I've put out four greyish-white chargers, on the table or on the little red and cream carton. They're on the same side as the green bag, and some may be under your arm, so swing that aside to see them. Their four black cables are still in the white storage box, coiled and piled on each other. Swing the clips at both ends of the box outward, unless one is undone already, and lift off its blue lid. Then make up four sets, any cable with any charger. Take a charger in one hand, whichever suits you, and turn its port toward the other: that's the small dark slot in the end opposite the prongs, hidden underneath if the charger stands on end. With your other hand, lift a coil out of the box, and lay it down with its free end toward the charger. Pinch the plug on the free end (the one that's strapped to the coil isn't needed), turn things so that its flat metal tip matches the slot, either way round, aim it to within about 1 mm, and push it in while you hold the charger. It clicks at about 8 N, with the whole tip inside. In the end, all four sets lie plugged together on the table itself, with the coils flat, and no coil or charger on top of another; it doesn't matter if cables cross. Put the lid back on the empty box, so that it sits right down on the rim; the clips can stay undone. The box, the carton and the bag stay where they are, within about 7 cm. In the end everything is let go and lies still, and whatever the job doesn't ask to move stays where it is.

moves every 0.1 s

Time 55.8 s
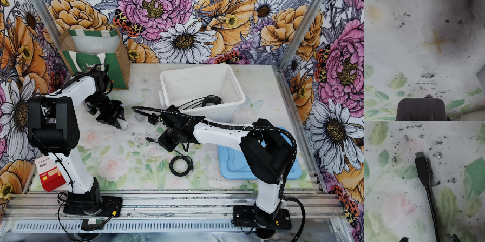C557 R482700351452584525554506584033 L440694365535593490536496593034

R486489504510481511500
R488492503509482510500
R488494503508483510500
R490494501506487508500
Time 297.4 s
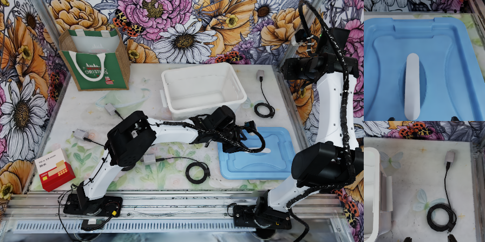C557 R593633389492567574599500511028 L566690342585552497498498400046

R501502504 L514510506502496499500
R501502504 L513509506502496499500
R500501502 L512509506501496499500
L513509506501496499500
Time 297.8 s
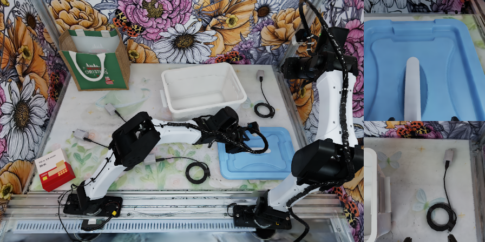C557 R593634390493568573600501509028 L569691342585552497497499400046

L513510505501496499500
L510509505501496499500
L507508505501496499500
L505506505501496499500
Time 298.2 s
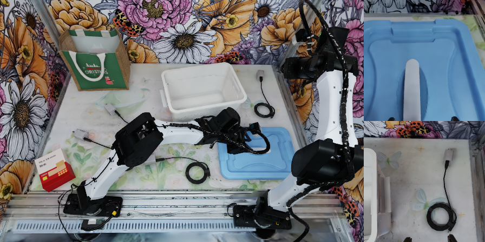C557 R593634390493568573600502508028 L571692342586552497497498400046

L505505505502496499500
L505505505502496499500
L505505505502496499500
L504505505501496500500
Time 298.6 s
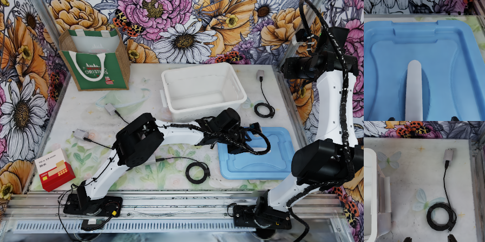C557 R593634390493568573600501508028 L571693342586551498499499400046

L502503504
L501501503
L501498502
hold
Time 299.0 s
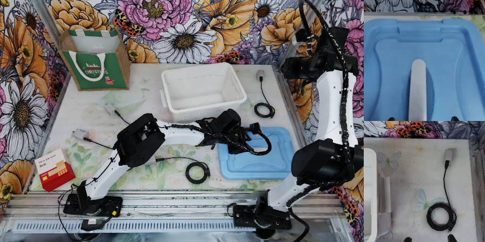C557 R593634390493568573600501508028 L572694344586551501501500400046

hold
hold
L499501498
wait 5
L509508501
L519516502
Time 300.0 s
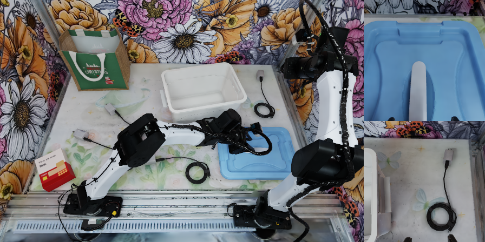C557 R593634390493568573600501508028 L573694344586551501501500400046

L528522503
L527525502
L518520501
L511518502499498502500
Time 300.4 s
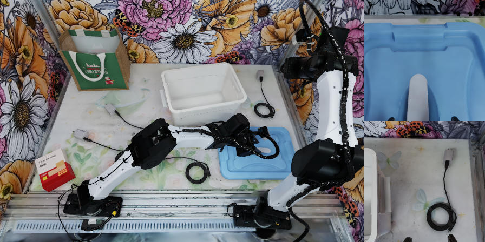C557 R593634390493568573600501508028 L582700344586550500500500400046

L508515503
L506512503
L503513503
L501513502
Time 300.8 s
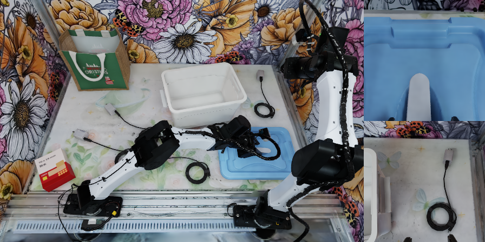C557 R593634390493568573600501508028 L583704344586551501501500400046

L501512502
L501512502
L501512502
L501512502
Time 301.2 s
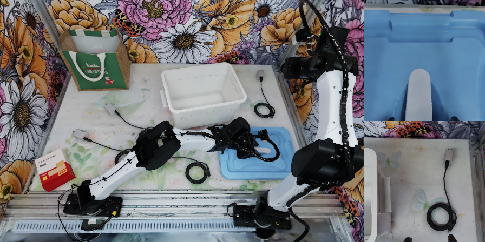C557 R593634390493568573600501508028 L583707344586552501501499400046

L501511502
L500509501
L500507501
L499507501
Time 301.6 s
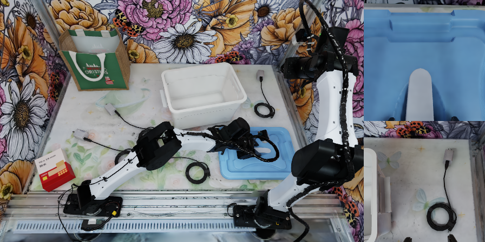C557 R593634390493568573600501508028 L584707345586551501501500400046

L499507501
L499507501
L499507500
L499507500
L498507500
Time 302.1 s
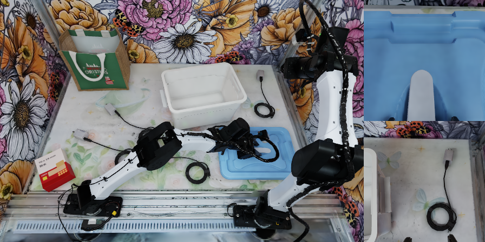C557 R593634390493568573600501508028 L584707345587550502501500400046

L498506500
L498506499
L498506499
L498506499
L497506499
L498506499
L498506499
L498506499
L498506499
L498505499
L498505499
L498505499
L498505499
L498505499
L498505499
L498505499
L498505499
L498505499499500502460
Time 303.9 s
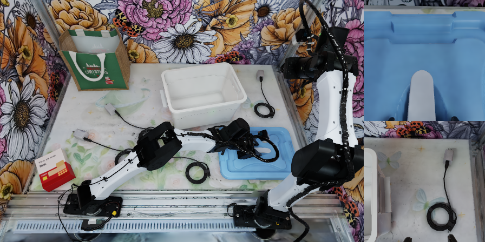C557 R593634390493568573600501508028 L584707345587550502502501400035

L498505499499500502460
L498504498499501502475
L498505499499501502480
L498505499499501502480
L498504499499501502480
L498504498
L498504499
L498504499
L498504498
L498504499
L498504499
L498504499
L498504499
L498497497
L498489496
L497481494
L497473493
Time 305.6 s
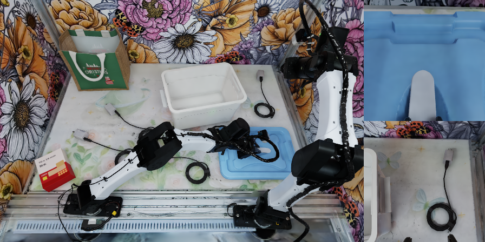C557 R593634390493568573600501508028 L584707345587550502502501400021

L482456487500499501490
L468439482500496501490
L456425479500495499490
L473430489501495496490
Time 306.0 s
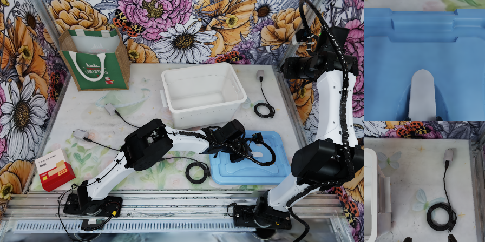C557 R593634390493568573600501508028 L572704338580559502505497400021

L477421494503495491490
L493426502505496487490
L485410502506495486490
L496413504507496484490
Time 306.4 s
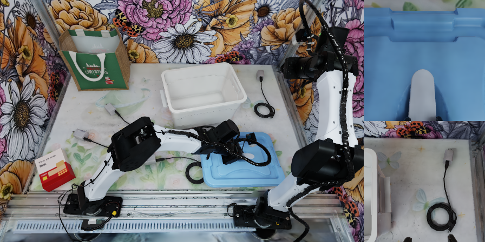C557 R593634390493568573600501508028 L563700335576565504510495401021

L503416506507498483490
L513421508508499480490
L516426508508500480490
L517426508509500480490
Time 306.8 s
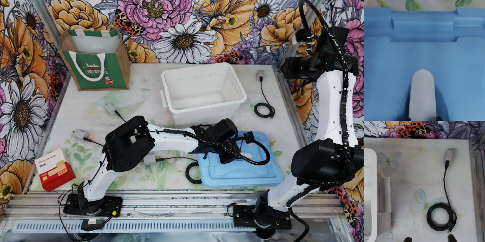C557 R593634390493568573600501508028 L560698335575566505512494401021

L517426508509501480490
L517427508509501480490
L502414505508499481490
L501426504507499484490
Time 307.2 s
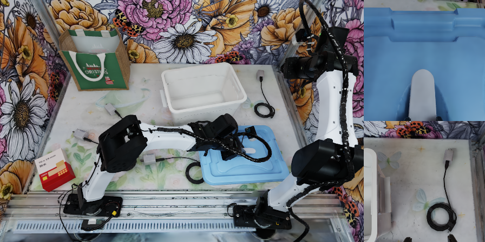C557 R593634390493568573600501508028 L561685335581559508511497401021

L486427503506497488490
L474439502503496494490
L464448502501494499490
L459448503500493501490
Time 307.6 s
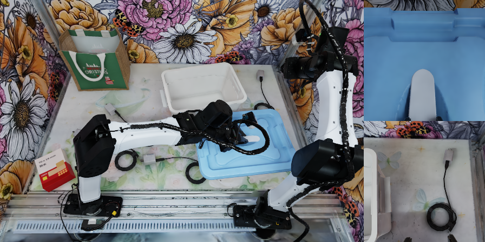C557 R593634390493568573600501508028 L555661334585551512513501401021

L458456517499493501490
L460465528499493501490
L468481539499495502490
L477489542
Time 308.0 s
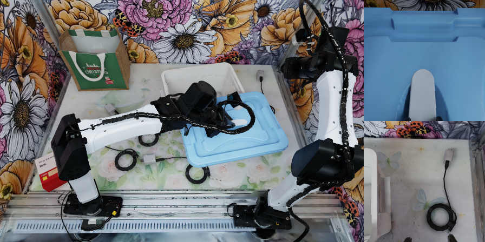C557 R593634390493568573600501508028 L542650343583552520523500403021

L483490539
L492492525501503499490
L494496525501504499490
L494501529500504500490
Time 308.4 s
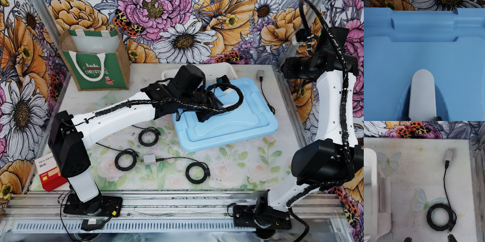C557 R593634390493568573600501508028 L535646353583552522525500403021

L493502536499504499490
L495503533500503499490
L494506533500503499490
L495507532500504500490
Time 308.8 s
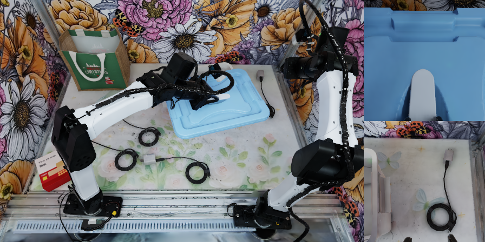C557 R593634390493568573600501508028 L531645365582552523527500404021

L495507535501505499490
L493511540502505499490
L491516541503505499490
L495517533502505499490
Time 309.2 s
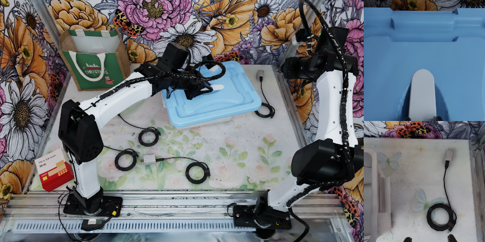C557 R593634390493568573600501508028 L526647377582552524527501404021

L497520532503506498490
L498521533504506497490
L499517530504506497490
L499516532505505496490
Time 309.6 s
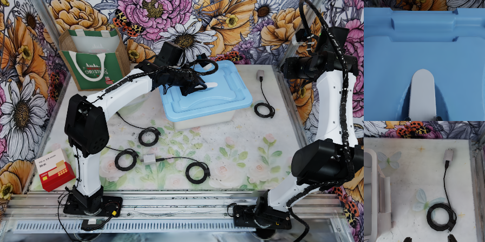C557 R593634390493568573600501508028 L522654386582553524527502404021

L501512529506505496490
L502510527506506495490
L504508521505505495490
L506510517504505496490
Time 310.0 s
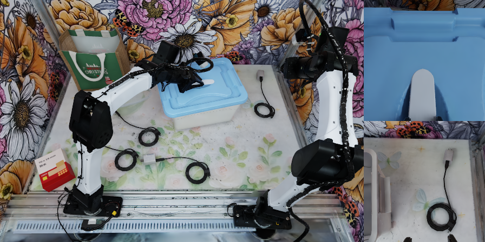C557 R593634390493568573600501508028 L521657393582551524526504404022

L508511513504505496490
L509513511503505496490
L508511510503504497490
L507511509502504497490
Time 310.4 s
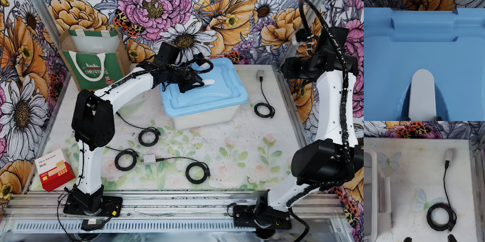C557 R593634390493568573600501508028 L522659394583550524525505403022

L506513509502503497490
L506514510502503497490
L506517510501503497490
L505519509500503498490
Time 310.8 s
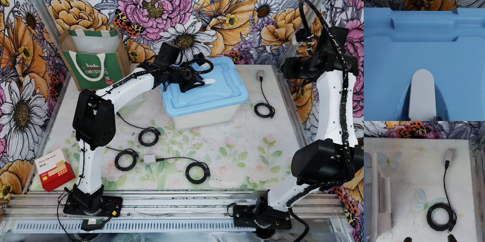C557 R593634390493568573600501508028 L522660395584549525525507403022

L504518508500503498490
L504516506500503499490
L503513505500503498490
L503513505500503498490
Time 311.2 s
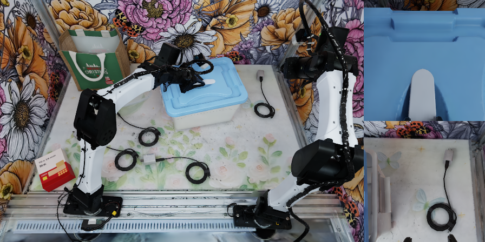C557 R593634390493568573600501508028 L522661396584549525525507403022

L503513505500503498490
L503513504500503499490
L502510502
L501504499
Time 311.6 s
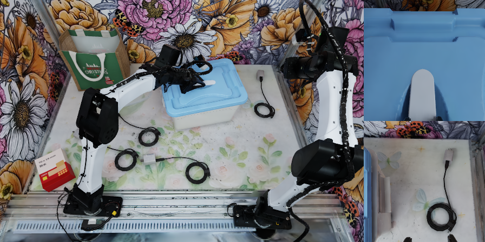C557 R593634390493568573600501508028 L523663397585548523523506403021

L501503500
L500504500
L500505501
L499505501
L499505501
L499504501
L499504501
L499504501
L499504501
L499504501
L499504501
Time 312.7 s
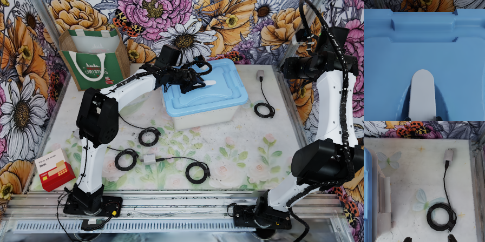C557 R593634390493568573600501508028 L523663397585547522522506403021

L499503501
L499502500
hold
hold
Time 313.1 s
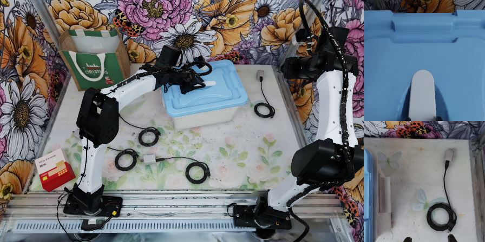C557 R593634390493568573600501508028 L523664397585547522522506403021

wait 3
L499500501500499501490
L499501502501498502490
L499502502501498503490
L499502503501498503490
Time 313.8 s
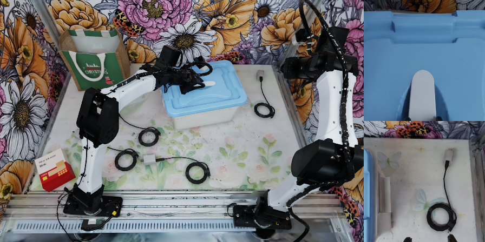C557 R593634390493568573600501508028 L523664397585548523523507403021

L499502502502498503490
L499502502502498503490
L499502502502498503490
L499502502502498503490
L499502504502498503490
L498502506502498503490
L497502508502498503490
L497502509502498503490
L497502511501497503490
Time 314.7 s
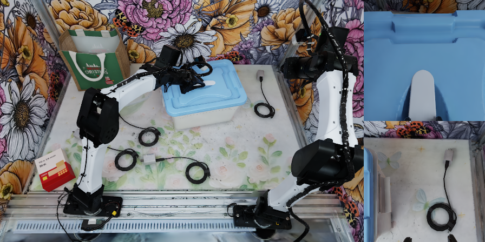C557 R593634390493568573600501508028 L523664398585548523522509403021

L497503512500497503490
L498504511499497503490
L499505510499497503490
L501505509498496503490
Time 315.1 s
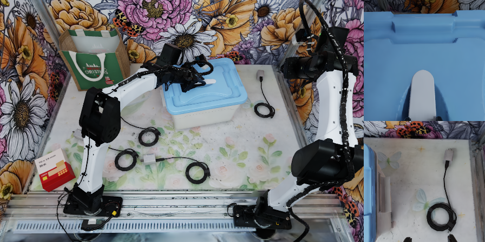C557 R593634390493568573600501508028 L524663400584548524522510403021

L502506508498496503490
L503506508497496503490
L504507507497496503490
L505507506497496503490
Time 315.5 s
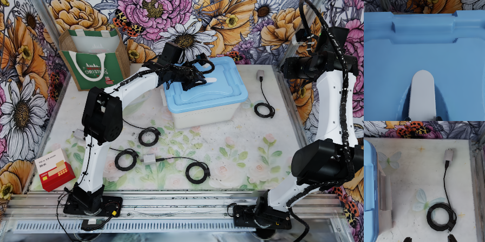C557 R593634390493568573600501508028 L525664402584548525523510403021

L505507505497497503490
L504506505496497502490
L505504504497498502490
L504505503496498503490
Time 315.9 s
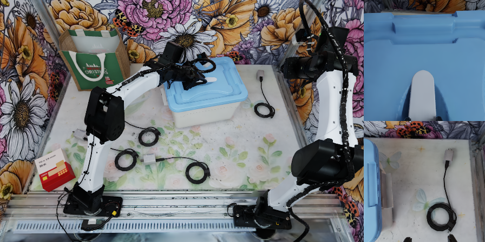C557 R593634390493568573600501508028 L525664403583549526524510403021

L504506502495498503490
L502506501495498503514
L501506499494498503507
L500506498493498503505
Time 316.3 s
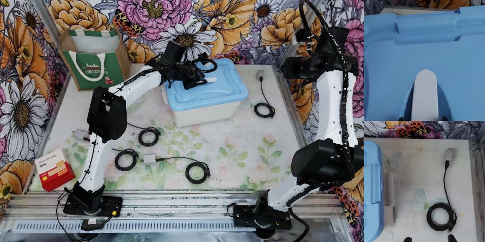C557 R593634390493568573600501508028 L526666405582551527525511404029

L502501496492499501500
L502501495492499500500
L502501495492499500500
L501501495493499500500
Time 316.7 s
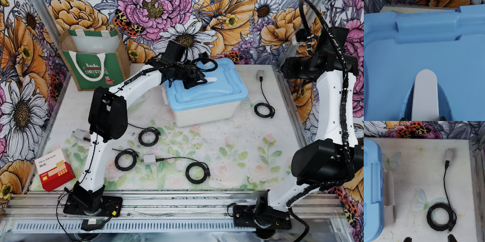C557 R593634390493568573600501508028 L526666405581552527525510404028

L501501495493499499500
L501501495494499499500
L502501495496500499500
L502500496497501500500
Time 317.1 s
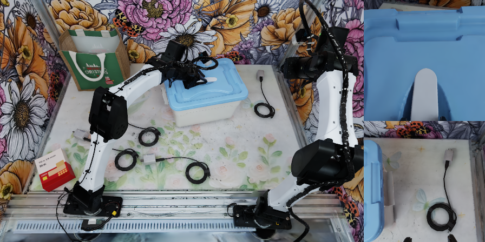C557 R593634390493568573600501508028 L525666405581553526527506404028

L502500496
L502500496
L502500497
L502500497
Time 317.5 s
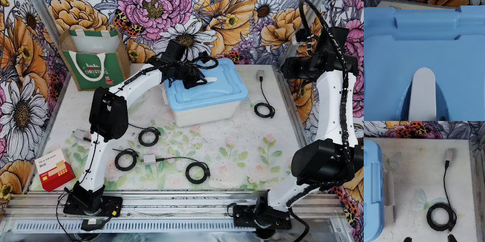C557 R593634390493568573600501508028 L525666405581554525527504404028

L502500498
hold
hold
hold
hold
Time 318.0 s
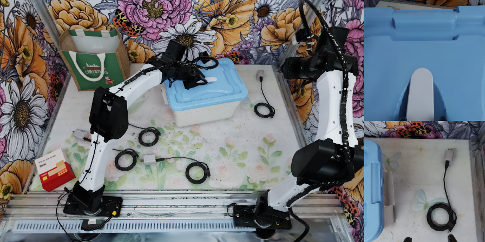C557 R593634390493568573600501508028 L526666404581554524526504404028

L500500500501500499517
L500500500501500499517
L500500500501500500509
hold
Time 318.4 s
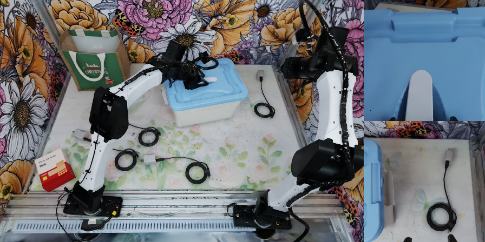C557 R593634390493568573600501508028 L526666404581553524526504403044

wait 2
L497492500
L496483500
L494474499
L493466499
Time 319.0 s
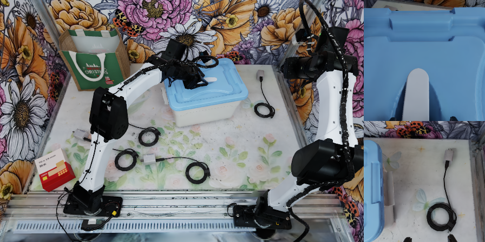C557 R593634390493568573600501508028 L526664403581555523525503403044

L483465495
L475469491
L469471487
L470463489504500497500
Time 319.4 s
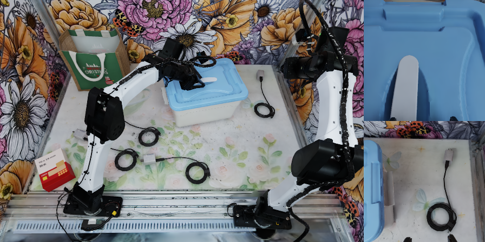C557 R593634390493568573600501508028 L521663399579558521525500403044

L473458492506500495500
L479461493506500495500
L483467493505500496500
L486470495505501496500
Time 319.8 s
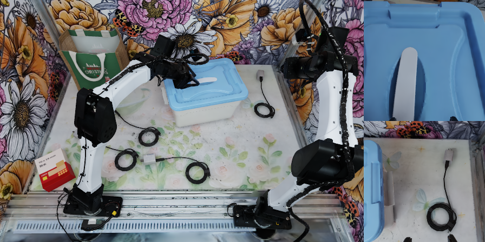C557 R593634390493568573600501508028 L516659397579557522526501403044

L487471496505501496500
L486471496505500496500
L485471496505500496500
L486470495505500496500
